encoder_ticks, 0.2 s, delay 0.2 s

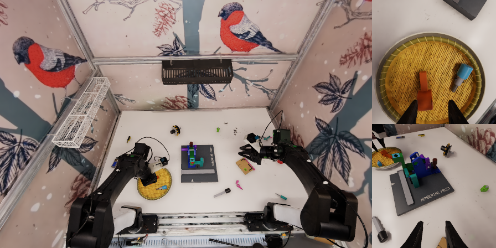R joints -9 72 47 -38 -54 -59, 281 -209 180, 37 77 -52, 90 -44 0, 25. L joints -10 69 40 -53 13 49, 194 237 78, 10 -24 -97, -86 -51 4, 37. Camera -119 63 883, 64 0 -77, -2 -100 -1
1951,2865,2584,1610,1429,1378,25,1940,2832,2505,1445,2192,2606,37

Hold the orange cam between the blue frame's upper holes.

1951,2865,2584,1610,1429,1378,25,1857,2933,2595,1403,2077,2481,37
